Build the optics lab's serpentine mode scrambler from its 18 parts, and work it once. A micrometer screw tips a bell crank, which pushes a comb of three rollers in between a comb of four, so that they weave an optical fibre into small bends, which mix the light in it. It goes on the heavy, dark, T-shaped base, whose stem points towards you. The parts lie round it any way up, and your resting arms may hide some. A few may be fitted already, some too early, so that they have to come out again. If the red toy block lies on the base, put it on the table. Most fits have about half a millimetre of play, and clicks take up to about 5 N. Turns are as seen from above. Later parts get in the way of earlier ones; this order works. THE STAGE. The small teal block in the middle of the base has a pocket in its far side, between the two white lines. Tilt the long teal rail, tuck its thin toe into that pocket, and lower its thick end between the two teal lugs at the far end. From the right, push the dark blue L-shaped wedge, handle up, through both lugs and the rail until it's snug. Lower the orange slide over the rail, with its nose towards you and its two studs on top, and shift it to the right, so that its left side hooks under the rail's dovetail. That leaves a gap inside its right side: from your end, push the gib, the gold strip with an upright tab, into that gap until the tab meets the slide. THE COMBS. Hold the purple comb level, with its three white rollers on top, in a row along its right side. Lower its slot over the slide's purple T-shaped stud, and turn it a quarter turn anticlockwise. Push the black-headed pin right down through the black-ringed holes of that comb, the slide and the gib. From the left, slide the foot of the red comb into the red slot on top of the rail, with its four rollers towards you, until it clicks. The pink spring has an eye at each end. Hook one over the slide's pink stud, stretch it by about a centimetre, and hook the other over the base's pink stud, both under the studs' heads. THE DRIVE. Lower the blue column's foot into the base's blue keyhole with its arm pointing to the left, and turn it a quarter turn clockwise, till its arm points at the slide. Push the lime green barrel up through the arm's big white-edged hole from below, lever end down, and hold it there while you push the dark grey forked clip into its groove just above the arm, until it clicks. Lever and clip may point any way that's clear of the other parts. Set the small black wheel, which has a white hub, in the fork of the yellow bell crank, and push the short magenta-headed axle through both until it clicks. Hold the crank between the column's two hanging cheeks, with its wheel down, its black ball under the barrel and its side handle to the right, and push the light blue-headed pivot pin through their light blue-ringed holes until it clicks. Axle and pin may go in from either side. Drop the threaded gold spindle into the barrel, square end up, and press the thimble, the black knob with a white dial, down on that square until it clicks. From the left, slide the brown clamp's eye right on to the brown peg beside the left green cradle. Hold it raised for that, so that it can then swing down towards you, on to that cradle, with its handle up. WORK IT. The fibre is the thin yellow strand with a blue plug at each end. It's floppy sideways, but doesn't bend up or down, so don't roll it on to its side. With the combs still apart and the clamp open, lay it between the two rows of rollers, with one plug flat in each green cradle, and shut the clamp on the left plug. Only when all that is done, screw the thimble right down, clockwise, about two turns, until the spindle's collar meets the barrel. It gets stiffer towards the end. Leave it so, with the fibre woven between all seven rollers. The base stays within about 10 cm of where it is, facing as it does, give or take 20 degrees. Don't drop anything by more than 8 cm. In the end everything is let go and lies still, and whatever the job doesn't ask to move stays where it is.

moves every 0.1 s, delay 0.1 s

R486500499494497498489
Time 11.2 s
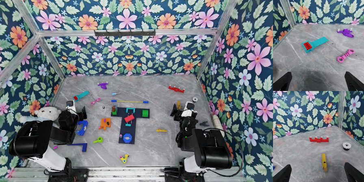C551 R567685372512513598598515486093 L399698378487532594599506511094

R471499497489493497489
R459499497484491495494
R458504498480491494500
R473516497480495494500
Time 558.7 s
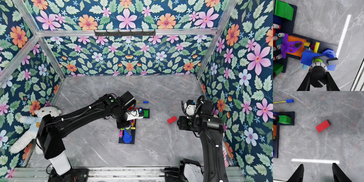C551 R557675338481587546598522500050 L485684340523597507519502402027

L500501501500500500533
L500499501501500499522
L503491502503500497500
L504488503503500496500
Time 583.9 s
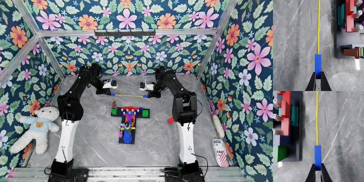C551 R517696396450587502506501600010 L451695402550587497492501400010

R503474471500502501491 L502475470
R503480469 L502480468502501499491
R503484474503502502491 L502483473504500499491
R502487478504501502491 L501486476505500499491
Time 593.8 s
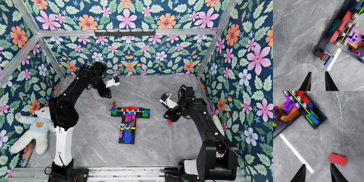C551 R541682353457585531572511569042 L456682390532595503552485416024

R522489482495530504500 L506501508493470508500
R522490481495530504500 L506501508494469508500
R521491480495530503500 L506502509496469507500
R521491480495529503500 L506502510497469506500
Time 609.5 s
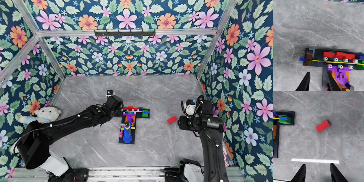C551 R557675338481587546598521500043 L466680368505574568599490504030

L504500468478479494500
L506503467477479494500
L508502466477479493500
L508501466478479492500
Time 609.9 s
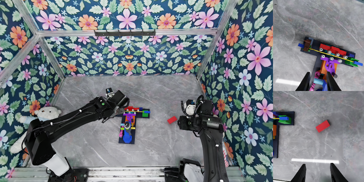C551 R557675338481587546598521500043 L470675362500584555595484526030

L508502466478479492500
L509504465477480492500
L510504466477480492500
L511506465477480492500
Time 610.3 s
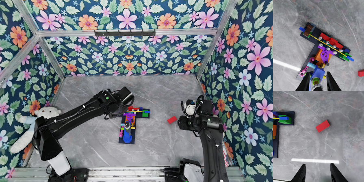C551 R557675338481587546598521500043 L474672356500592540586480546030

L512506465478480492500
L513507465478480493500
L513507465478479493500
L513509467478480493500
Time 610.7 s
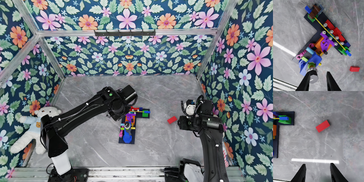C551 R557675338481587546598521500043 L478672350503597525574480565030

L512510468479481493500
L510510472482485495500
L508513478485490498500
L506514484488493500500
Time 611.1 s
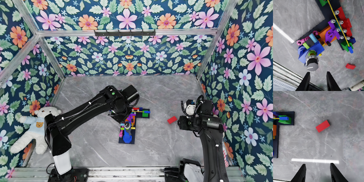C551 R557675338481587546598521500043 L481673344508599513561485578030

L505516487489496502500
L504515488491497502500
L503514489491497502500
L503514489492498503500
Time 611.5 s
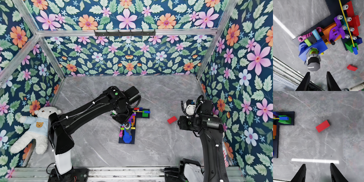C551 R557675338481587546598521500043 L483676343507599508558490581030

L502513490492498503500
L502511490493499503500
L501507490494499502500
L500505490495500501500
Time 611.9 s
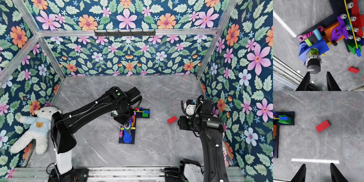C551 R557675338481587546598521500043 L483678343506600506557492582030

L500505490495500501500
L500505490495500502500
L499505491495500502500
L498505494496500502500
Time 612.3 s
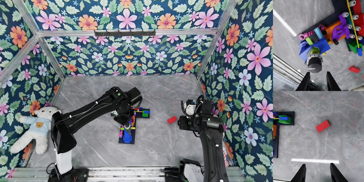C551 R557675338481587546598521500043 L483679341505600503557495582030

L499503497
hold
hold
hold
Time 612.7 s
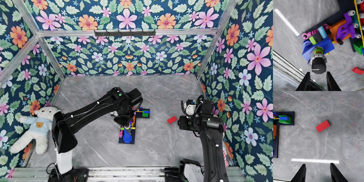C551 R557675338481587546598521500043 L483679340504600501557497582030

hold
L500503502
L500507502500500502500
L500510502
L500512502500500503500
L500510503
L500510503500500502500
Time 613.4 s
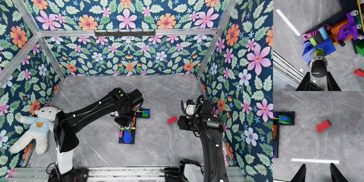C551 R557675338481587546598521500043 L483682340502600499557499582030

L499512503500500503500
L499512503500500503500
L499509503
L499505503
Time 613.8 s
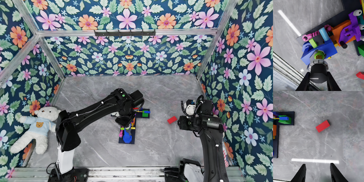C551 R557675338481587546598521500043 L484684341500600498557502582030

L499503503
L499503502
L499503503
L499503502
L498503501
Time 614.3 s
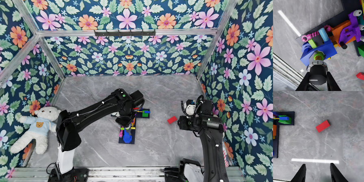C551 R557675338481587546598521500043 L484684341500600499557501582030

L498502501
hold
hold
hold
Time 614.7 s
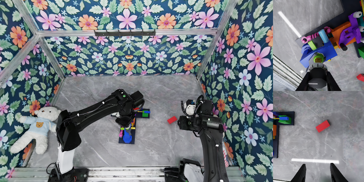C551 R557675338481587546598521500043 L483685341499600499557501582030

hold
L500500500500522500489
L500500500500544500489
L500500500500563499493
L500501500500573499493
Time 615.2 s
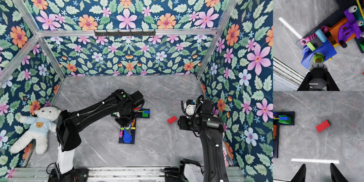C551 R557675338481587546598521500043 L483685341499600500577501563027

L500501499500579499493
L501501499500582499490
L501501499500583499490
L501501499500583499490
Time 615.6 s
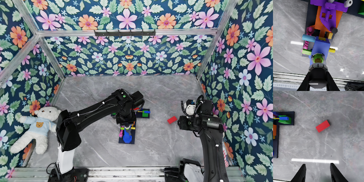C551 R557675338481587546598521500043 L484686341499600500600501494027

L500501499499583499490
L500501499499583499490
L500501499499584499490
L501501499499584499490
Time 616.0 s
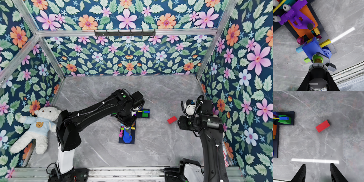C551 R557675338481587546598521500043 L484686341499600500567500426027

L501502499499584499490
L501502499499584499490
L501502499499584499490
L501503498499584499490
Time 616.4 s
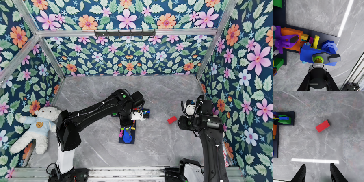C551 R557675338481587546598521500043 L484686341500600500496500400027

L501503498499584499490
L501503499499584499490
L501502499499583500490
L501502499499583500490
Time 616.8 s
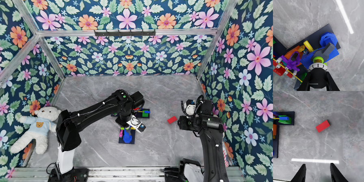C551 R557675338481587546598521500043 L484686340500600499427499432027

L501502499499561500490
L500502499499539500490
L500502499499521500490
L500502499499512500490
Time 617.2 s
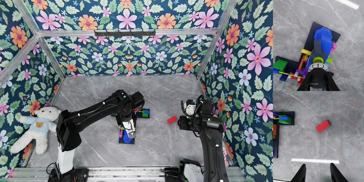C551 R557675338481587546598521500043 L483686340499600499404499472027

L500502499499508500490
L501501499499505500490
L500501499499503500490
hold
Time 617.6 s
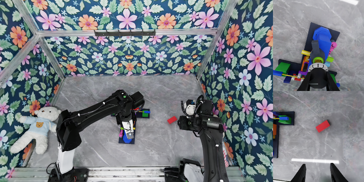C551 R557675338481587546598521500043 L483686340499600499402499478027

hold
hold
hold
L500501500500499500526
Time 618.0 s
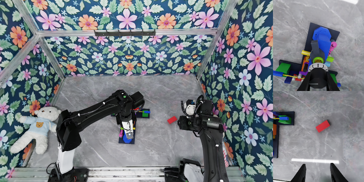C551 R557675338481587546598521500043 L483686340499600499402499479027

L500501500500499500526
L500501500500499500518
hold
hold
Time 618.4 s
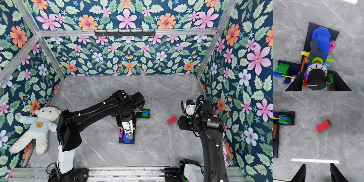C551 R557675338481587546598521500043 L483687340498600499402498479051

hold
L501498501
L500497502
L500497502500477499500
L501497501500455499500
L501497501500436499500
L501497501500426499500
L501497501500421499500
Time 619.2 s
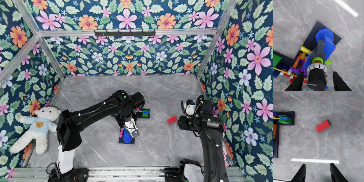C551 R557675338481587546598521500043 L483687340498600499422498437051

L501497501500419499500
L501497501500418499500
L501497501500417499500
L501497501500417499500
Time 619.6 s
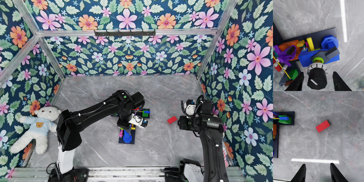C551 R557675338481587546598521500043 L484687341498600500487499401051

L501497501500417499500
L501497501500416499500
L501497501500416499500
L501497501501416499500
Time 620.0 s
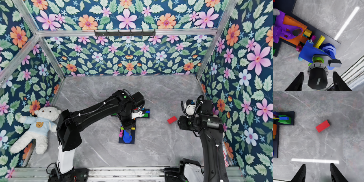C551 R557675338481587546598521500043 L484687341498600499561500421051

L500497502501417499500
L500497502501417499500
L500497502501417499500
L501496503502416499500
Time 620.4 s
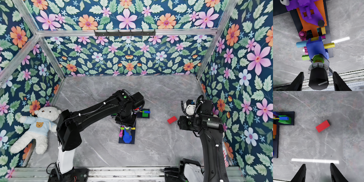C551 R557675338481587546598521500043 L484687341498600499599502487051

L501496503502416500500
L500495503502416500500
L500495503502417500500
L500495503502439500500
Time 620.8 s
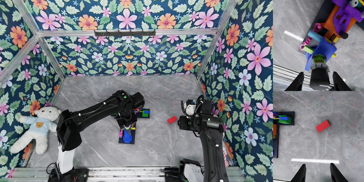C551 R557675338481587546598521500043 L483687341498600498579503562051

L500495503502462499500
L500495503502480499500
L500496503502490499500
L499495503502494500500
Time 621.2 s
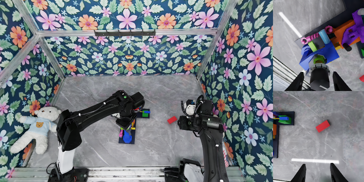C551 R557675338481587546598521500043 L483687341499600498557502582051

L499495502501497500500
L499495502
L499496502
L499496502
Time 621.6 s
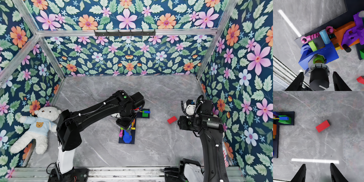C551 R557675338481587546598521500043 L484687341499600498554502584051

L498496501
L498497501
L498498501
L499499501
